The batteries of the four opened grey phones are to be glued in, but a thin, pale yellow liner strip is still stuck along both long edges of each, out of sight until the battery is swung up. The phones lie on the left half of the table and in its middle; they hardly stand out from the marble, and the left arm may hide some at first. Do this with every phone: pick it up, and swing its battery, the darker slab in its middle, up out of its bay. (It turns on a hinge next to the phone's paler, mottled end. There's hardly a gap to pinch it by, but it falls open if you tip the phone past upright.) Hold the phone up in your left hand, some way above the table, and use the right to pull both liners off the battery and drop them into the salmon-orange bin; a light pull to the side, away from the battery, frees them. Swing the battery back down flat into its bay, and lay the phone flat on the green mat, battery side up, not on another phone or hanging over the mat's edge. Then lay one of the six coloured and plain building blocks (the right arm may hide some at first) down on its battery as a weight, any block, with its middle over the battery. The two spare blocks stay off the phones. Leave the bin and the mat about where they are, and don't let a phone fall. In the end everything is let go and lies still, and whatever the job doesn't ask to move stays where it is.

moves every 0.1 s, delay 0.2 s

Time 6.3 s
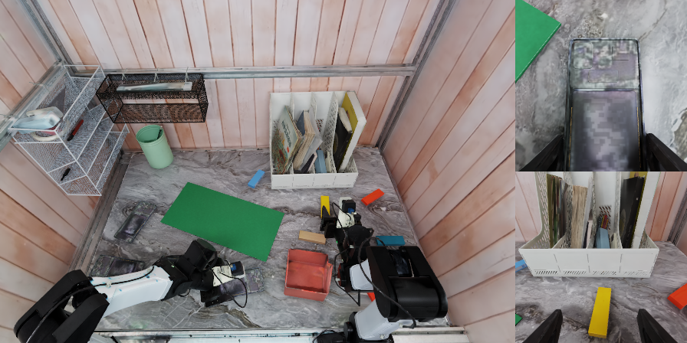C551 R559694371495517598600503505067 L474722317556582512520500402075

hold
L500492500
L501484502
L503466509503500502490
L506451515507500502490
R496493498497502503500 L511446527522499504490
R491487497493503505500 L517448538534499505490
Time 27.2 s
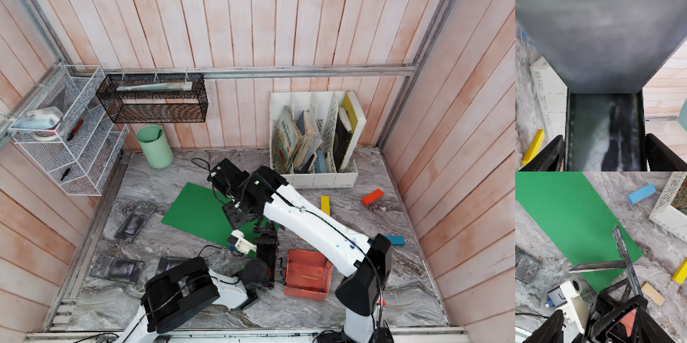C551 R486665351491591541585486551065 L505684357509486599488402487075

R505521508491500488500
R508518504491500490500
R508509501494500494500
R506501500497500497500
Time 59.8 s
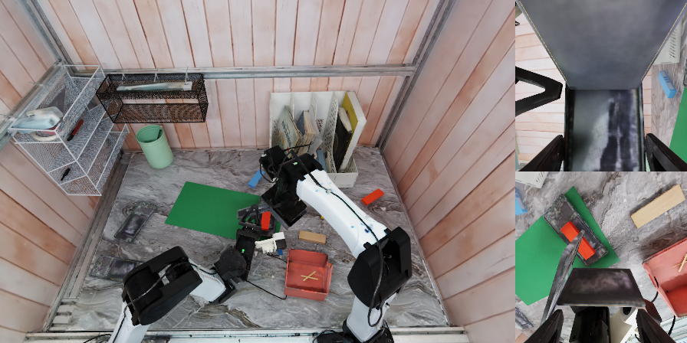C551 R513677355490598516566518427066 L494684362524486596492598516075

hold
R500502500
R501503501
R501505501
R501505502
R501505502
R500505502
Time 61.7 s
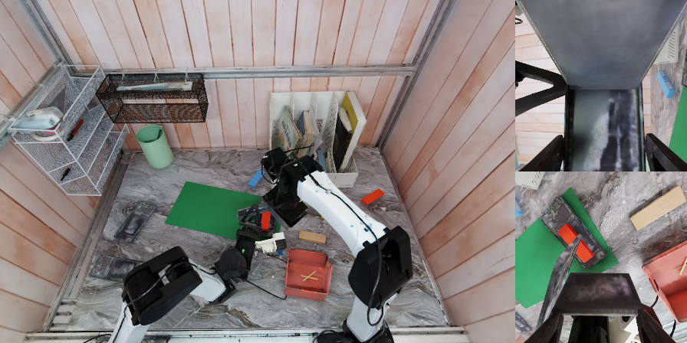C551 R514679355490598516566518427056 L494684362524487596491598516075

R500500500500500499492
R500500500500500499492
R500500500500501499492
R501494499
R502487497
R503475496501501500490
R504465495
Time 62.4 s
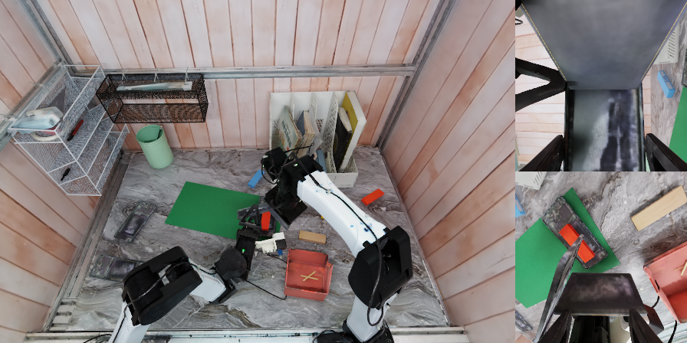C551 R514679355490598516566519427051 L495684362524486596492598516075

R505459493502501501490 L499506500
R505457492502501501490 L499513501496499505490
R505465494503501501490 L499523501494499508490
R505472497503502501490 L498531503493498511490
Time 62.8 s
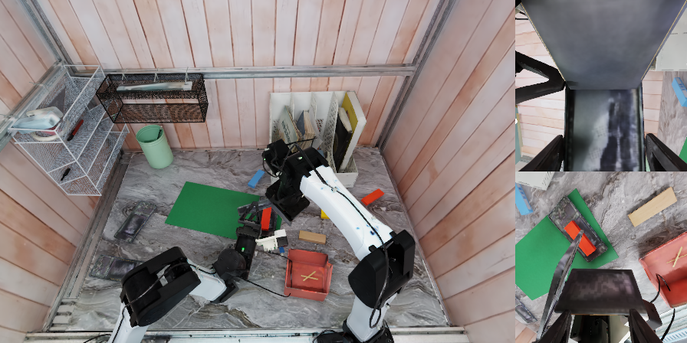C551 R514669353489598516566519428051 L496676360525477594502597523075

R504481500503502500490 L497538505491497513490
R503485502504502500490 L496541506490496515490
R503486503504502500490 L495542506490496515490
R502486504505502501490 L495542506490496516490
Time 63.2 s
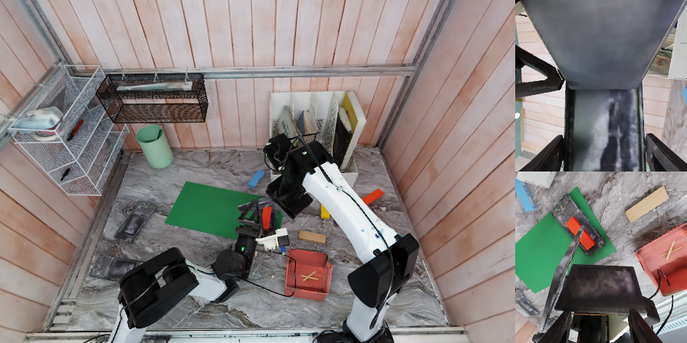C551 R515665352488598515566519428051 L497673360526474593507597525075

R502486504505502501490 L495542506490496516490
R502486504505502501490 L495542506490496516490
R502487504505502501490 L495542506490495516490
R502490504504502500490 L495545507490495516490
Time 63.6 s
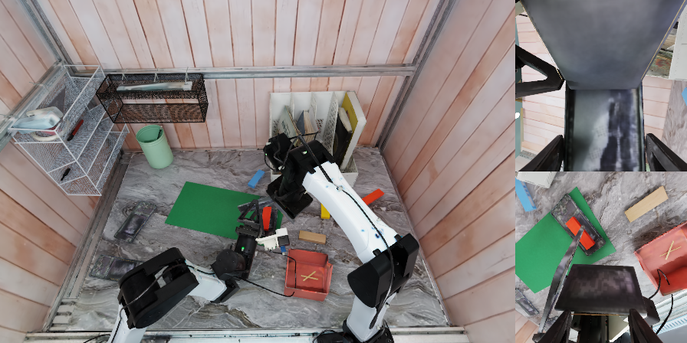C551 R515664351488598515566519428051 L497672359527474593508596525075

R502493504504502500490 L494547507490495517490
R502494504503502500490 L494548507489495517490
R502496504503502500490 L494549506489495518490
R502491503503501500490 L494549506489495518490
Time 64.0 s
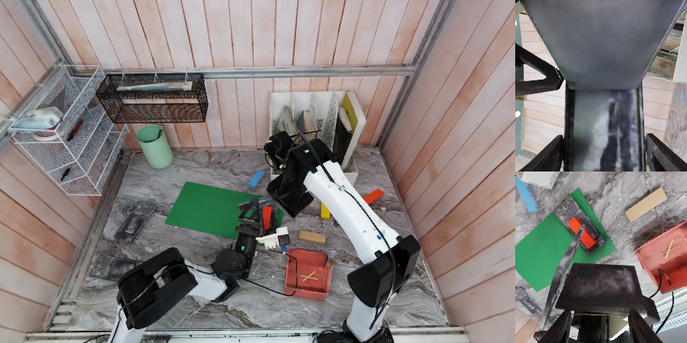C551 R515663351488598516566520428051 L497671360526473592509596526075

R503487502503501500490 L494549506489495518490
R504484501 L494550507489495518490
R505487501 L494552507489494519490
R503504492494499497490 L496531505494497511490
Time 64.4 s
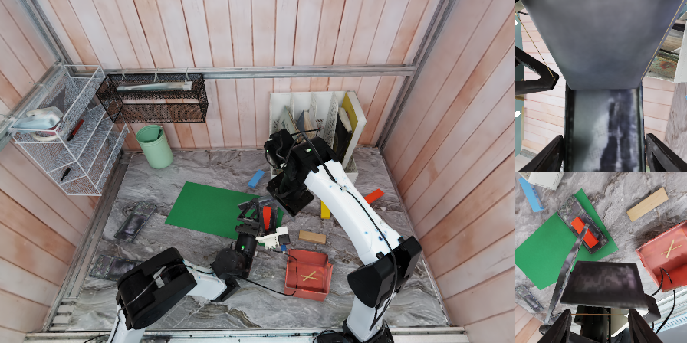C551 R515656354486596524564527428051 L496676360526479594502598522075

R500517490490498496490 L499508502499499504490
R498523490488497496490 L500493499502501498490
R496524491488496497490 L501489499503501496490
R495524492489496497490 L501490499503501496490
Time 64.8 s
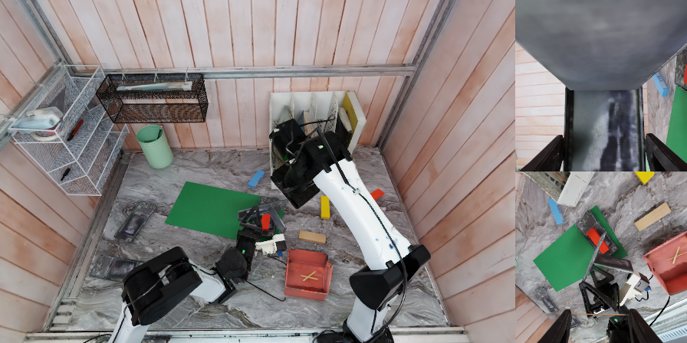C551 R517651354487595529562530428051 L495686361524489596488598514075

R495524493489496498490 L501490499503501496490
R494523493489496498490 L501491499503501497490
R494520494491497498490 L501493499502501497490
R496513496494497499490 L502495500
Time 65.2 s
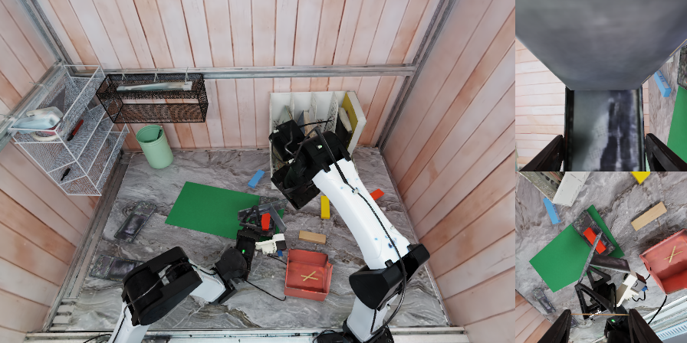C551 R517654353488596524563526427051 L495685361524488596490598515075

R498505496497498500490 L502497500
R499500498 L502498500
L502499500
L501499500
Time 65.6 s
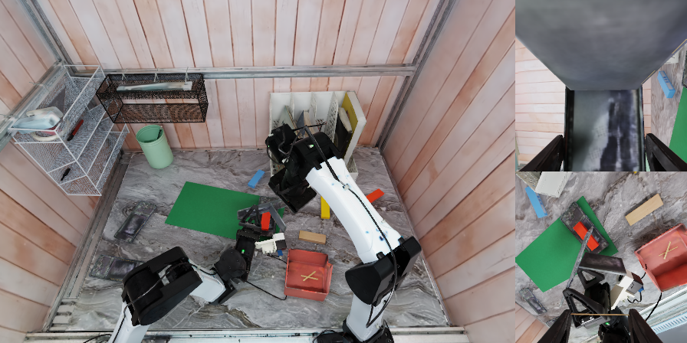C551 R516657352489598519565521427051 L495684361524486596491598516075

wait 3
R506499493502497500490 L501499500499501494490
R511499485504493499490 L501499500497502489490
R525498465508484498490 L501498500494504475490
R534491452514476499490 L502498500491506462490
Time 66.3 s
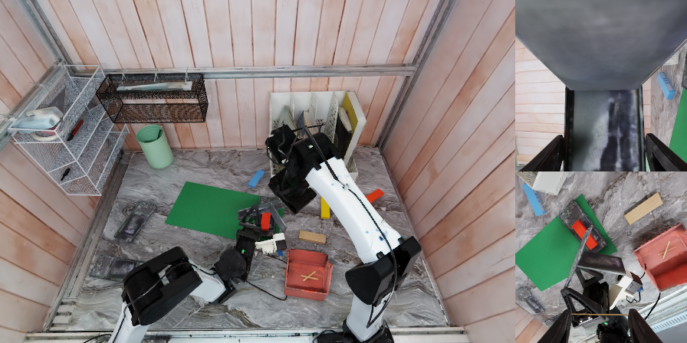C551 R517660350490598516567518428051 L495684361525486596495599516075

R538498449517472499490 L502497499486508445490
R536508453518470499490 L503497499483510433490
R524535471517472498490 L503498499481511425490
R515555486515474497490 L502498499479512421490
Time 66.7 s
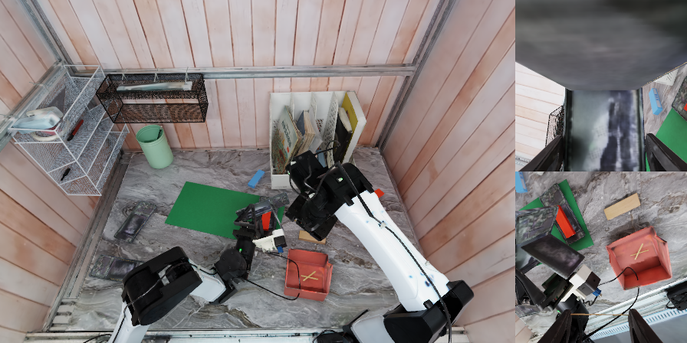C551 R529661330486597522583523449051 L495684361525486596537593504075

R505564499514477498490 L501499499478512420490
R499562508515480500490 L501500499477512419490
R495547513515483503490 L502499498477512419490
R493535515515486504490 L503498498477512419490
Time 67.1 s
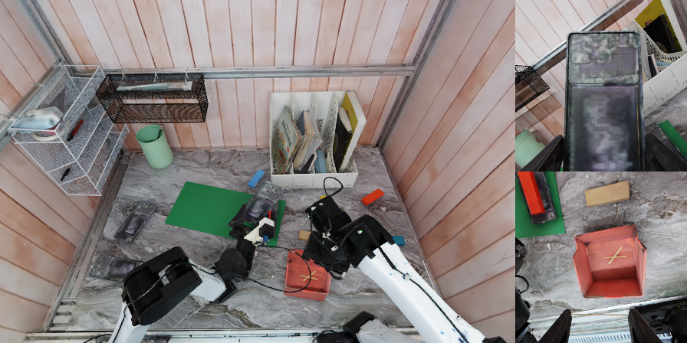C551 R536685320487597523594520471051 L495683362524486596590539483075

R491518517513491505490 L507497495480510418490
R491511516511494505490 L512496493482508417490
R492503514509497505516 L515498491484506418490
R493500512507499504516 L516505491485505420490
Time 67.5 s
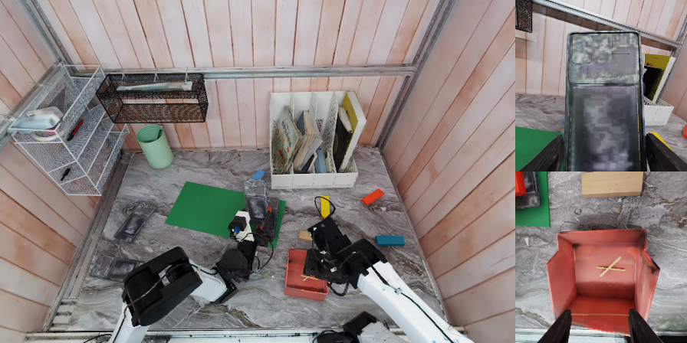C551 R536696321483595527596522483051 L497682361523485596587459473075

R494497509506500504512 L512515492485503429490
R495496508505500503500 L509519494486502437490
R496496506504500503500 L506517495488501448490
R496496505503500503500 L505516496490500457490
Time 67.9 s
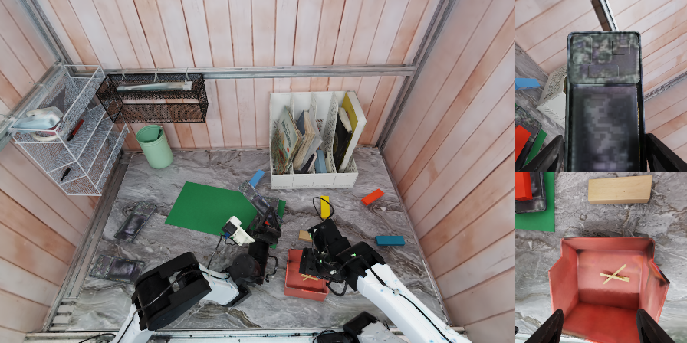C551 R535697323482594530596524484065 L503680358516481597530407477075

R497496505503500502500 L503516497491500471490
R497496505503500502500 L503517498493500481490
R498497504503500502500 L502518499494499492490
R498497503 L502519500495499499490
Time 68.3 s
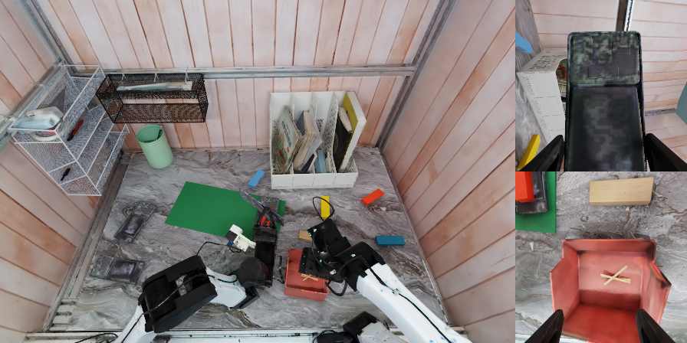C551 R535697323481593531596524485065 L504679357509481598488402482075

R499498502 L503519499495499504490
L504520499495499507490
L504520499495500508490
L504520499496500509490
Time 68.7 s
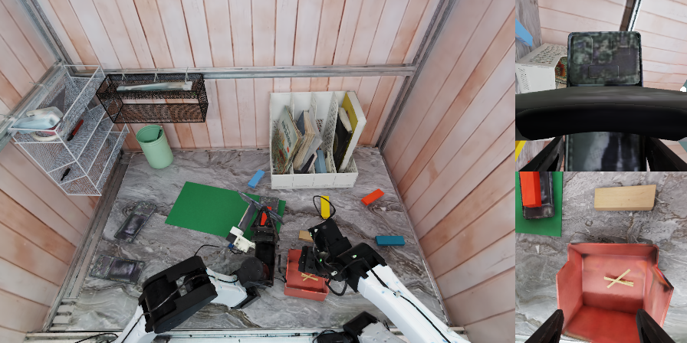C551 R535696324480592533595526485065 L504679357507481598480403483075

L504518499496500509490
L503514499497500507490
L501508500498499505490
L499503500499499503490
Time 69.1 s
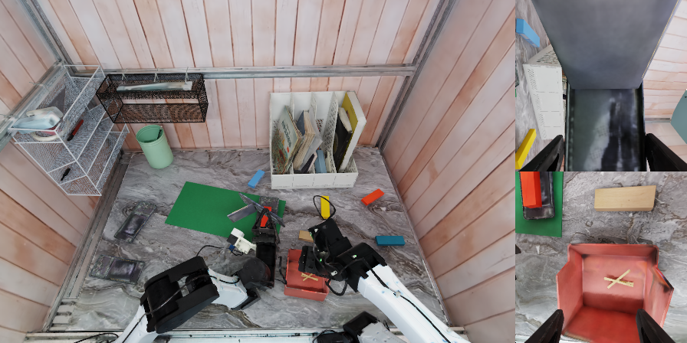C551 R535696324480592533595526485065 L505683357508485599485402486075

hold
hold
hold
hold
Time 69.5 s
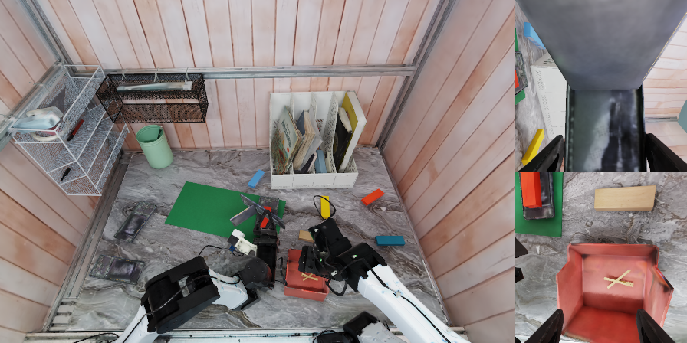C551 R535696324480592533595526485065 L505684357508486599488402487075

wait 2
R500492499500499499500
R500484499501498498500
R500460500502494496500
R499438502504491495500
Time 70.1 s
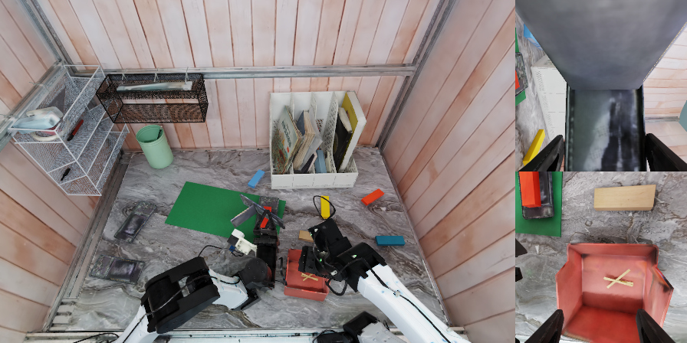C551 R535696324481593532596525485065 L505684357508486599488402487075

R500421501505488493500
R504419496505487491500
R501430495503486488500
R497441496502485486500
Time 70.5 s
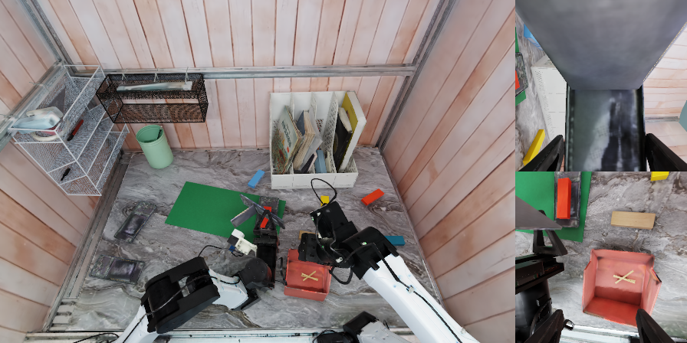C551 R532672327478590538597525496065 L505684357508486599488401487075

R480465505502484483500
R467482515504483483500
R452499526506482482500
R443504536509482484500
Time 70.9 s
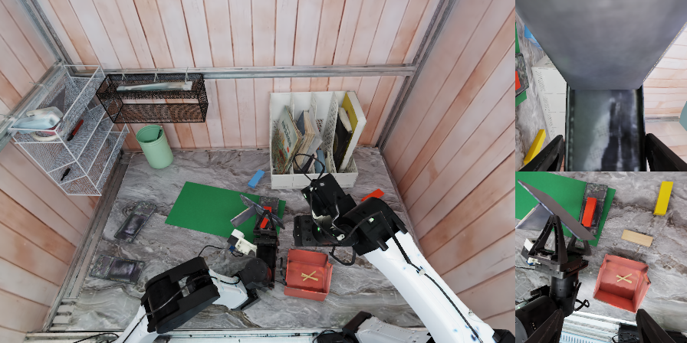C551 R524657330481591537598514515065 L505684357508486599489401487075

R436503543512481485500
R431499546514481488500
R432496546514481489500
R434496544514481490500
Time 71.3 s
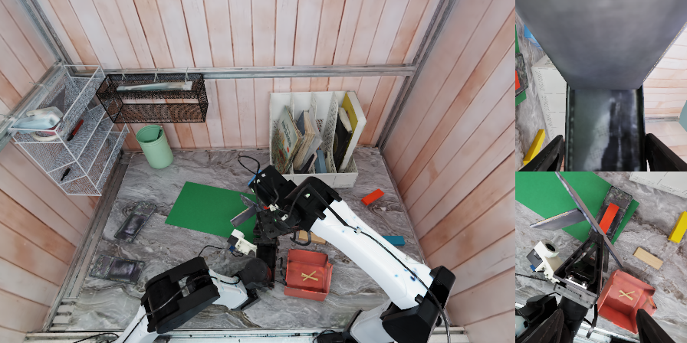C551 R504662341489593536593497536065 L505684357508486599488402487075

R448501537510484490500
R460507530506487489500
R480516520498493488500
R495524512492498487500
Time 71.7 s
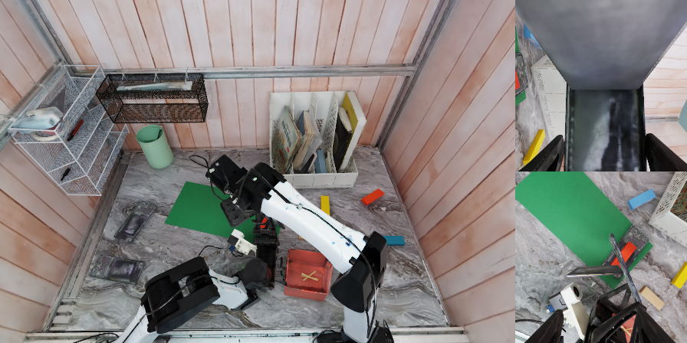C551 R484665354490590541584486552065 L505684357508486599488402487075

R505525504490500487500
R508521499490501489500
R508511498493501493500
R506503497496501496500
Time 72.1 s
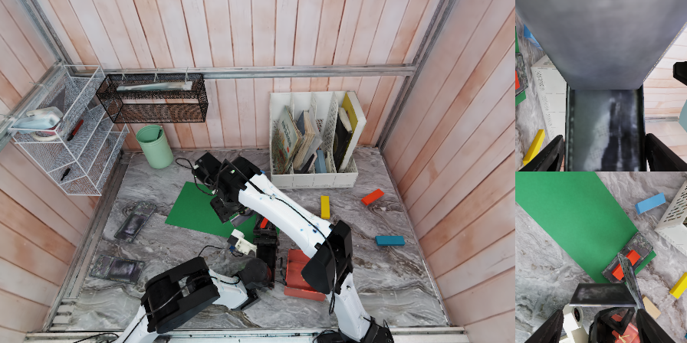C551 R481672357499594534581480555065 L505684357508486599488402487075

R504500496498500498500
R502499497
R501500498
R501499498
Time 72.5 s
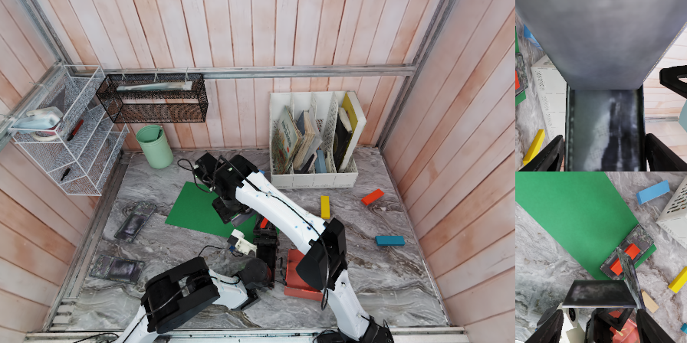C551 R483673357502595532581480555065 L505684357508486599488402487075

hold
hold
hold
R499502500
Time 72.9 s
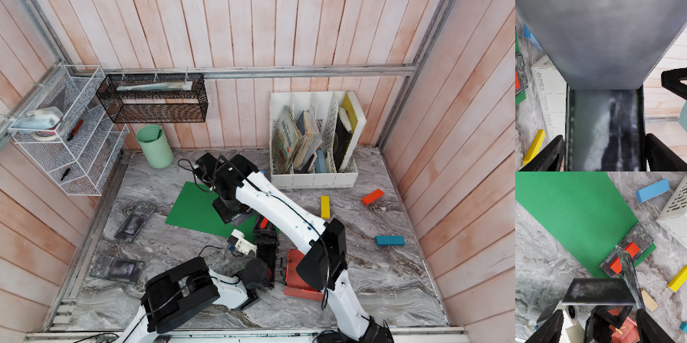C551 R483673357502595531581480555065 L505684357508486599488402487075

R499502500
hold
hold
hold
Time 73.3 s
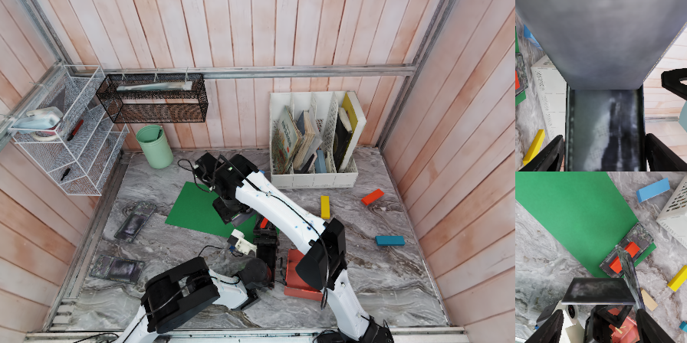C551 R483673357503595531581480555065 L505684357508486599488402487075

hold
R500503499498502501500
R501506498496503502500
R501508498495504503500
R502509499495504502500
R503511500497503501500
R503512500498503500500
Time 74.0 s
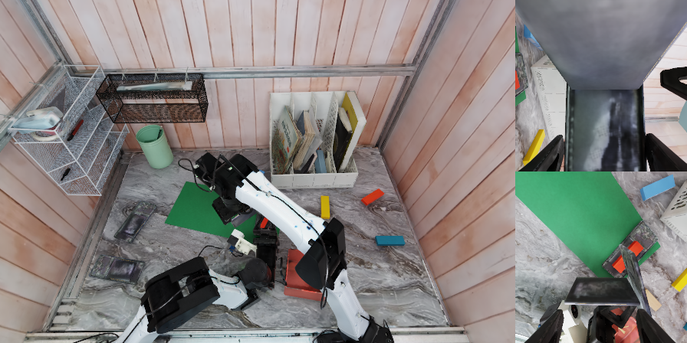C551 R483674356501596528582483555065 L505684357508486599488402487075

R502510499
R501502500
hold
hold
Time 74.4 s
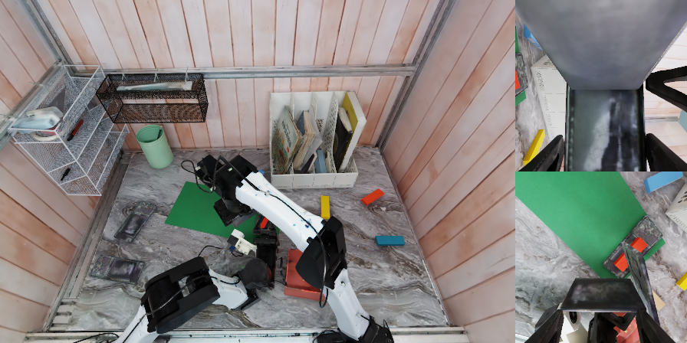C551 R483677356502596526582483554065 L505684357508486599488402487075

R502499500
R502498500
R502496500
R502496500
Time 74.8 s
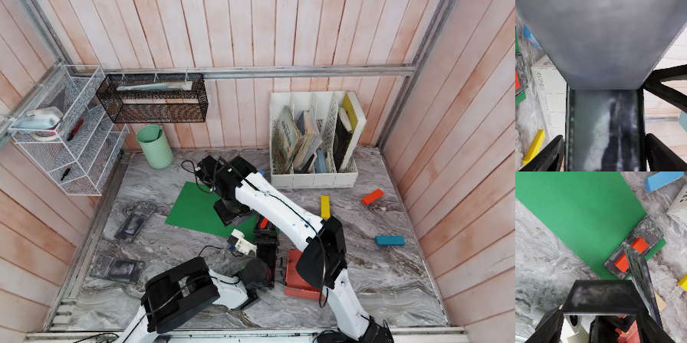C551 R483678356502597526583484554065 L505684357508486599488402487075

R501495500
R501494499
R501494499
R501495500
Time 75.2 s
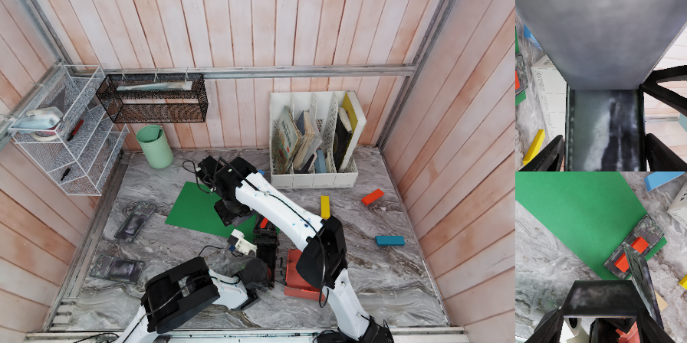C551 R483678356502597526583484553065 L505684357508486599488402487075

R500498500
hold
hold
hold
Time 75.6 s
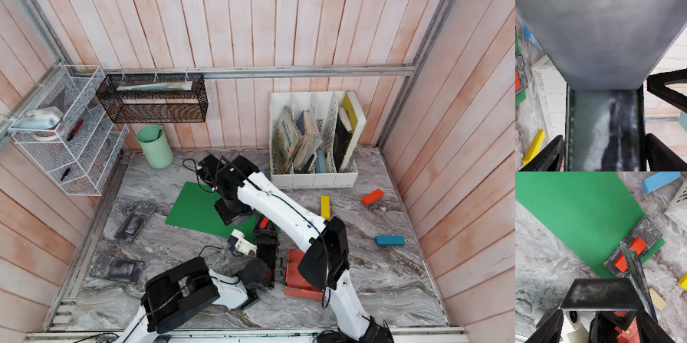C551 R484676356501596527583484553065 L505684357508486599488402487075

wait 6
R500503500
R500504501
R500506501
R501508501
R501509501
R501506502
R501502502
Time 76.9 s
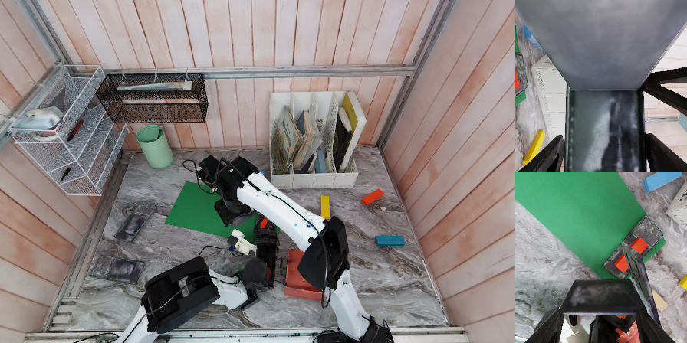C551 R484679356502597526583484553065 L505684357508486599488402487075

R501501502 L501498500
L501498500
L501497500
L500497500
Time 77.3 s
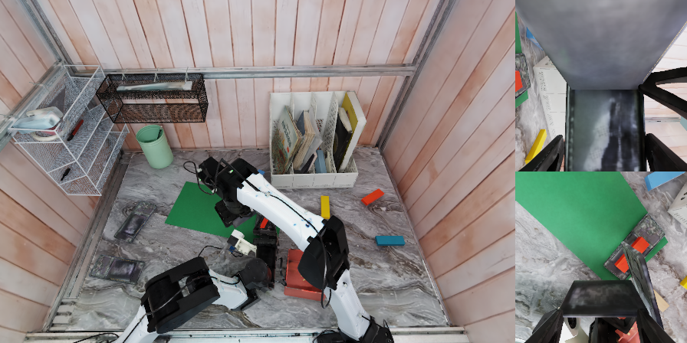C551 R484679356502597526583484553065 L505685357508487599488401488075

L500497500
L500497500
L500497500
L500497500
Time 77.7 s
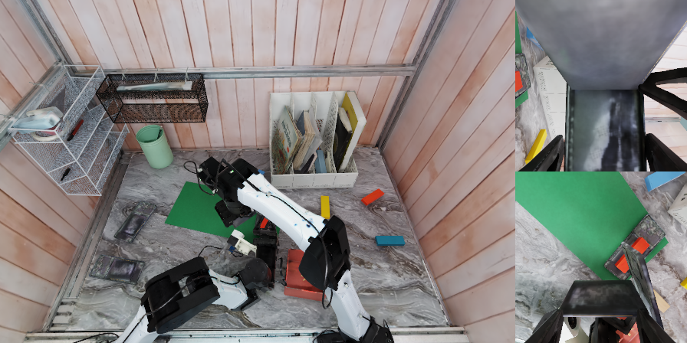C551 R484679356501596526584485553065 L505685357508487599489401488075

L501497500
L500497500
L500497500
R501500501500500500477 L500497500
R501501501500500500477 L500498500
R499501499500499500486 L501497500
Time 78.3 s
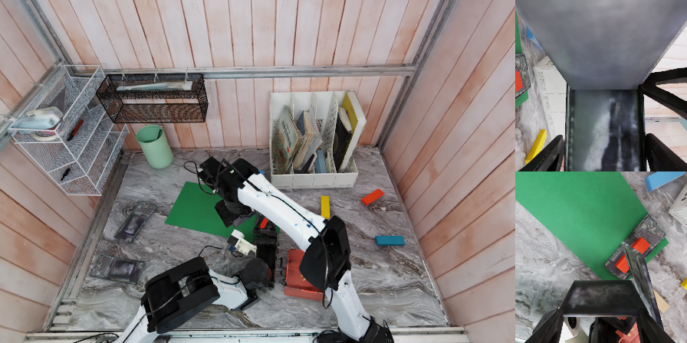C551 R484679357502596527583484553056 L505685357508487599489401488075

R499501499500499500492 L500497500
R499501499500500500492 L500497500
R499501499500500500492 L500498500
R498493498 L500497500
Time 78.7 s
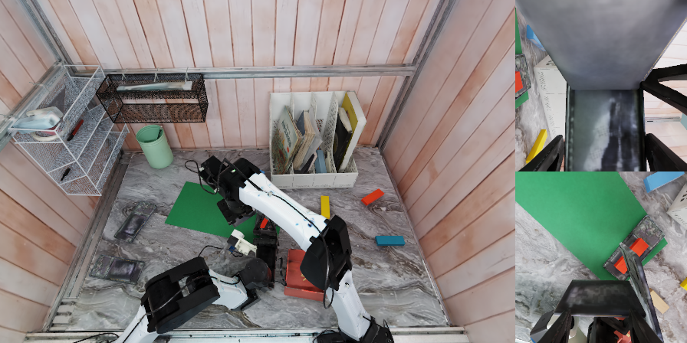C551 R484679357501596527583485553051 L505685357508487599489401488075

R497485497 L501498500
R496471496505499503490 L500498500
R494461495511498507490 L500502500
R493453495517498511490 L499509500
R493439495522497515490 L499510500
R492437495522497515490 L500512501497500502490
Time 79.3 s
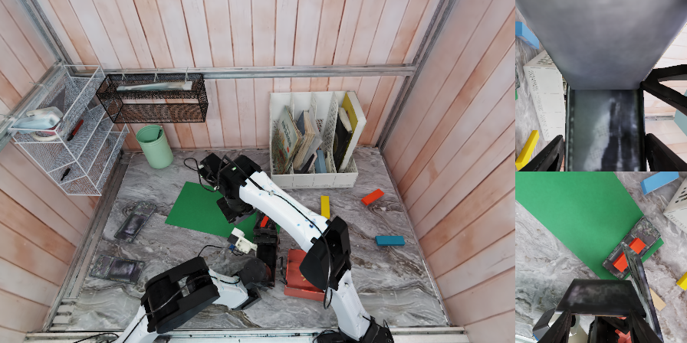C551 R484675356500596529583484553051 L505681357508483598487402484075

R492439497520498515490 L500520502495500504490
R491449500516499513490 L500529503494499507490
R494468500510500508490 L500523502496500507490
R496489500505500502490 L500511501498500505490
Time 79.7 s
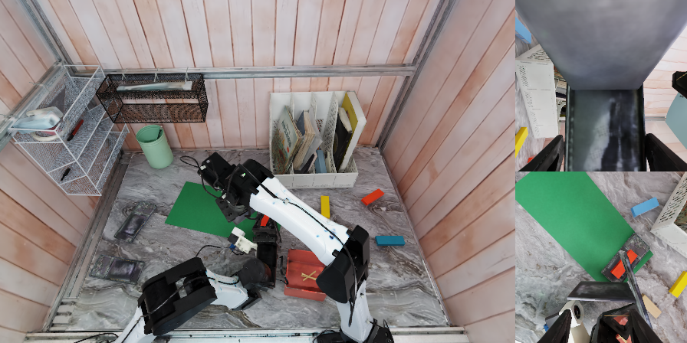C551 R483660355487588545584485553051 L505681356509484598484402486075

R495496499
R495497498 L500494501
R495497498 L500493501
R496497498 L500493500
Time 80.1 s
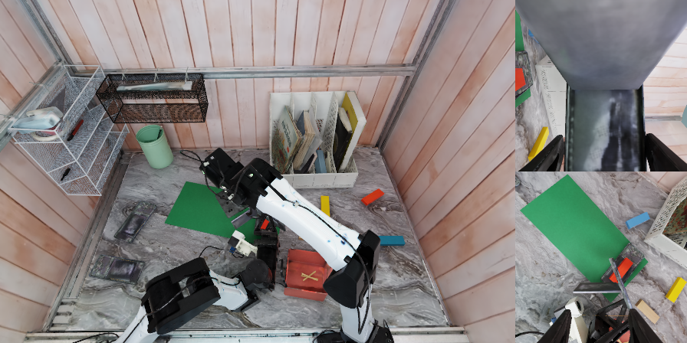C551 R483658355486587548584485552051 L505685356509488599489401489075

R498498499 L500493500
R499498500 L501493499
R499498500 L501494499
L501494500
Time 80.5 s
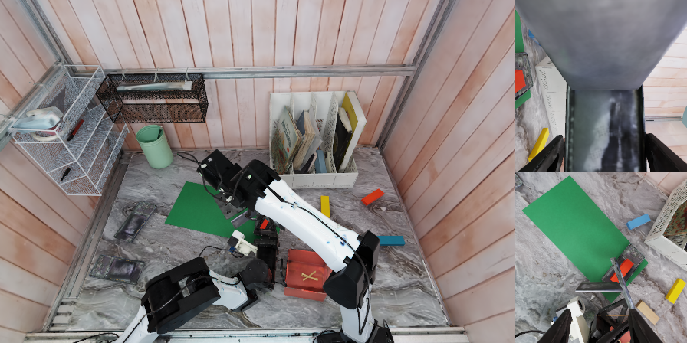C551 R482658355486586549584484552051 L505685356509488599490401489075

L501494500
L501495500
L501496500
L501496500
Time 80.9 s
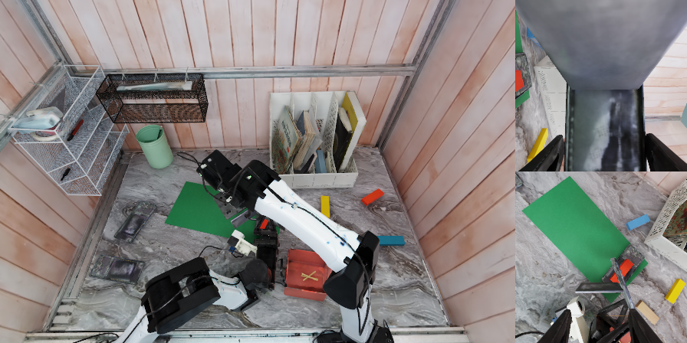C551 R482658355486586549584484552051 L505685356509487599489401488075

L501496500
L500497500
L500497500
L500497500
L500497500
L500497500
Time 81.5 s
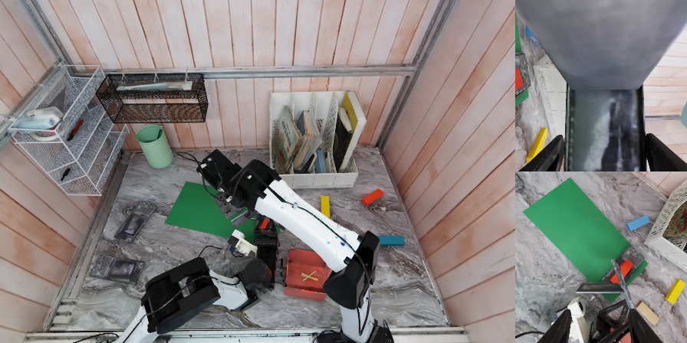C551 R482658355486586549584484552051 L505684356509487599489401488075

L500497500
L500497500
L500497500
L500498500
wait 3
R508501496499498499490 L497500501501499505490
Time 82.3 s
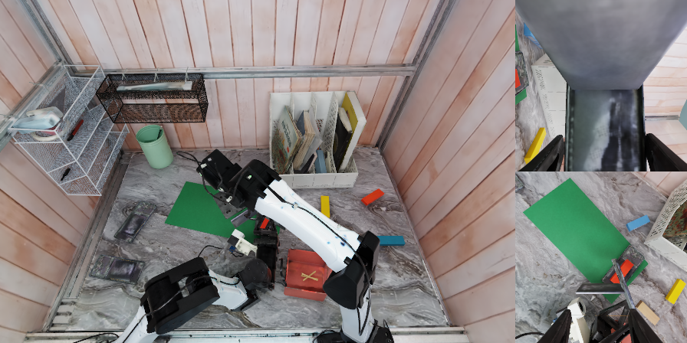C551 R482658355486586549584484552051 L505684356509486599489401487075

R516501491498496499490 L494499502501498510490
R539503479497492497490 L485498505501496524490
R557500468496488498490 L476497507501495537490
R571495461497487499490 L470500509500496548490
R574493459499488501490 L470505509498498554490
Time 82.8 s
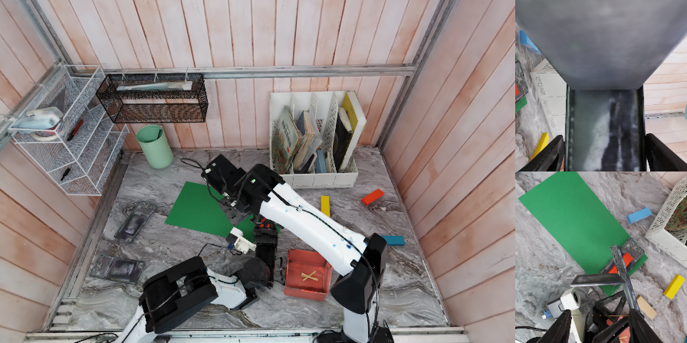C551 R491661349488589545580482557051 L502682357508486599504401485075

R573498457498487500490 L478514507493504555490
R572505456497487498490 L484521505489510553490
R565517460496487497490 L490529503483516549490
R558528461495486496490 L493536502479519546490
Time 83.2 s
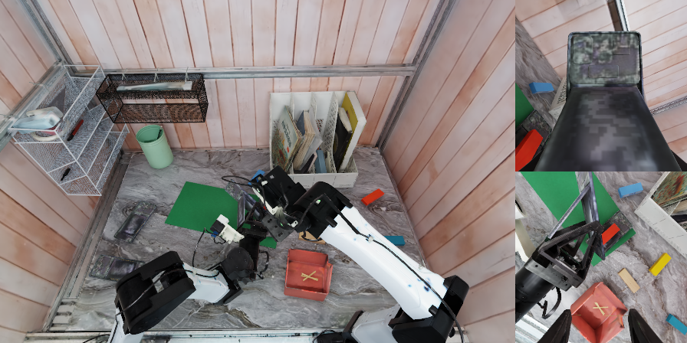C551 R516657337483588544577483562051 L492678361513492599547413487075

R540550469494485496490 L493542500476521545490
R523565477493484496490 L493548498474522544490
R507575487494484497490 L491551496472522544490
R498573495497486500490 L491549496472522543490
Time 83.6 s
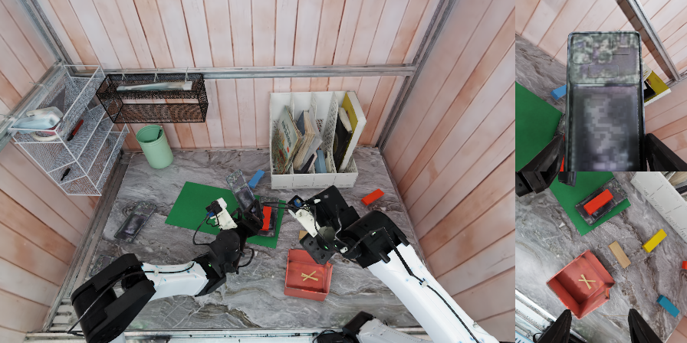C551 R535669326485591539571482568051 L488681363529516594575435488075

R494558501500488502490 L490542495473522541490
R492543504503490504490 L488538494474521540490
R491526507504493505490 L482543493474521540490
R492519505504495505490 L476549493474521540490
